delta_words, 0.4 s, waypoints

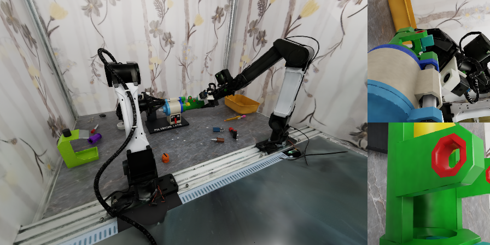R 107 324 838, -74 57 35, -27 -73 62, 56. L -115 284 739, 90 1 43, 10 -98 -18, 20. Camera 430, 0 48 88, 100 0 0

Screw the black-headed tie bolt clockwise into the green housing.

R left 15 up 9 near 16 ccw 4 tipleft 3 close 41 L right 9 up 1 away 3 tipaway 27 tipleft 13 close 20
